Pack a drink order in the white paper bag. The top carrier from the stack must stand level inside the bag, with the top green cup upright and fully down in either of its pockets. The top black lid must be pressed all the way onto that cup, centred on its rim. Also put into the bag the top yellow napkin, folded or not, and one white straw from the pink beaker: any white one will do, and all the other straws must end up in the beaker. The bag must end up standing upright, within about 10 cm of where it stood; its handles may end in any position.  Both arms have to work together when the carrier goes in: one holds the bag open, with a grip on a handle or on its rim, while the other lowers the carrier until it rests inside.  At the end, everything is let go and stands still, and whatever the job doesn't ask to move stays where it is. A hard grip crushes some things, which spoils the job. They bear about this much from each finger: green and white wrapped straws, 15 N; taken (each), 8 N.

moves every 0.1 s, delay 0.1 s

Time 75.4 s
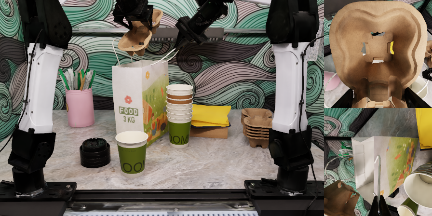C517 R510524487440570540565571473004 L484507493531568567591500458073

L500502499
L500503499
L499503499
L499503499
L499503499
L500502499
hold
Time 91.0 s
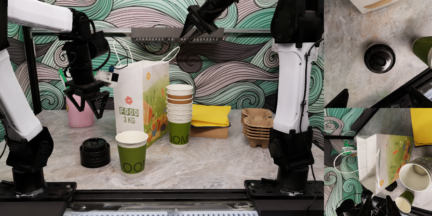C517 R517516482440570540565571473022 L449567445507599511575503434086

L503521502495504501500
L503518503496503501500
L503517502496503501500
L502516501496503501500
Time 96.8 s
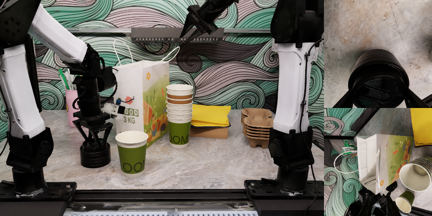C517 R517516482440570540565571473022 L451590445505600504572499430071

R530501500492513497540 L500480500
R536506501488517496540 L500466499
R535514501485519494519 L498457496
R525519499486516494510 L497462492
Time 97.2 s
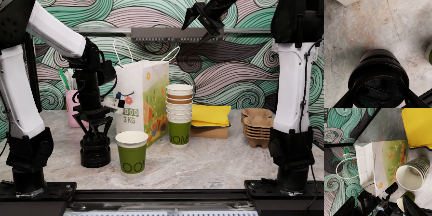C517 R524514484447572544562569461079 L451581447506600507572501431071

R520527500485516494500 L495462487496500501500
R519529502485517495500 L494462485495500502500
R517527503487516495500 L494465486495500502500
R516532505486517495500 L505470479496500501500
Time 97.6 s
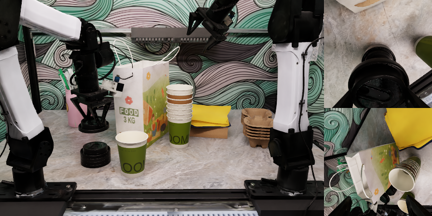C517 R528520486455579543558562446079 L451569446506600508572501431071

R515535506485517494500 L514477470496500501500
R514535505486516494500 L518482468496500501500
R513535505486516494500 L522488469497497501500
R512534503487516495500 L525494471498495501500
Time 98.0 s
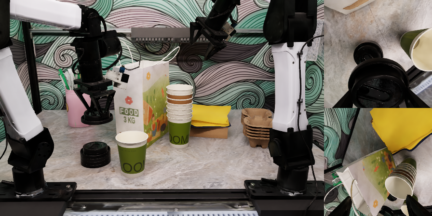C517 R530527489463584540552555434079 L456563439506600506569500428071

R512534503486516495500 L530499469498495501500
R510529501488513495500 L522500478498494500500
R509529501488513495500 L522500480499493500500
R509528501489513495500 L525501479499493501500
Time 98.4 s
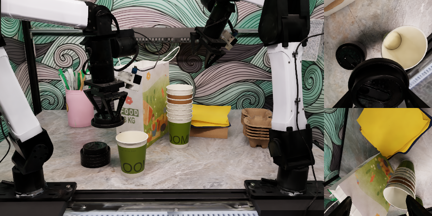C517 R532535493471589536543546422079 L465563429506600505569500428071

R510530502488515494500 L532502474499495501500
R509525500490512495500 L526502482499495501500
R510531503488515494500 L514501493500493500500
R510535505486518494500 L506500501501493500500
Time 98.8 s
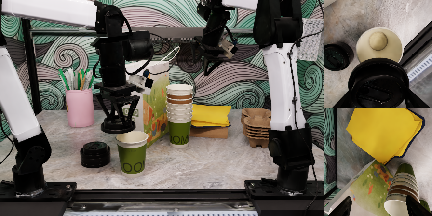C517 R533543496478592532534538414079 L473564422505600504568499427071

R510542508484521493500 L503499502501495500500
R511547508482523492500 L502499502500497500500
R511533501486517493500 L502499502
R511528499487516493500 L502499502
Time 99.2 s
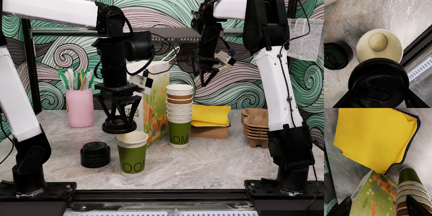C517 R534554501486596524521527406079 L473564422505600504571500430071

R511523497488515494500 L502500501
R511524498488515494500
R511522494489512494500
R511521492489510494500
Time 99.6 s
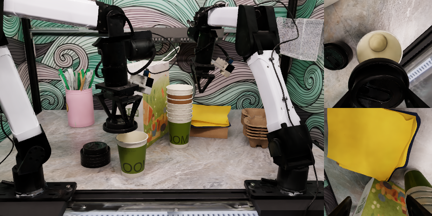C517 R534562504492598518508519402079 L474564422505600504572500430071

R511516492490509494500
R510515493490509494500
R511516492490508494500
R512516490490508494500
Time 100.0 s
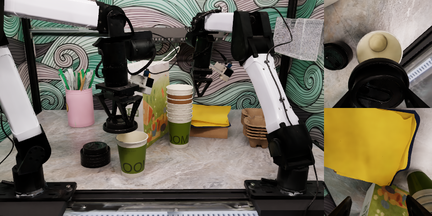C517 R534565506494599515501515401079 L474564422505600504572500430071

R512515489490507494500
R512513490490507495500
R512513491490507495500
R513511489491505495500
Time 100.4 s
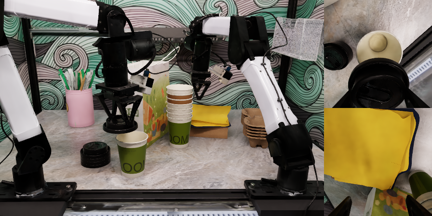C517 R534568507496599512496512401079 L474564422505600504572500430071

R512509487492504495500
R511506486492502495500
R511506486493502495500
R511506486493502495500
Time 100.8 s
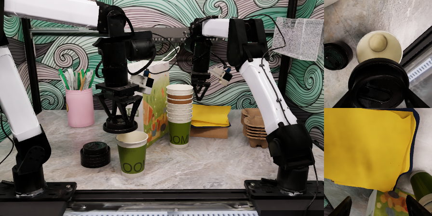C517 R534569507496599511494511401079 L474564422505600504572500430071

R511506486493502495500
R510506487493501496500
R508505490494501497500
R505504494496501498500
